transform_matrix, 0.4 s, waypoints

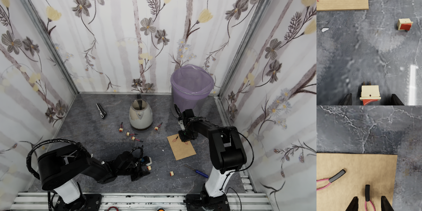R 340 -237 27, 18 5 -98, 32 -95 1, 27. L 160 -8 13, 22 -76 -61, -96 -27 0, 42. Camera -114 -52 864, 65 -2 -76, 0 -100 2
right matrix: 0.929 0.321 0.183 0.340 0.317 -0.947 0.051 -0.237 0.189 0.010 -0.982 0.027; gripper: 0.027
left matrix: 0.166 -0.962 0.217 0.160 -0.586 -0.273 -0.763 -0.008 0.793 -0.001 -0.609 0.013; gripper: 0.042

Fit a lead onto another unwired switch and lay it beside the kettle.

right matrix: 0.927 0.331 0.175 0.343 0.325 -0.944 0.060 -0.234 0.185 0.002 -0.983 0.011; gripper: 0.026
left matrix: 0.175 -0.958 0.226 0.165 -0.567 -0.286 -0.773 -0.015 0.805 0.007 -0.593 0.017; gripper: 0.043
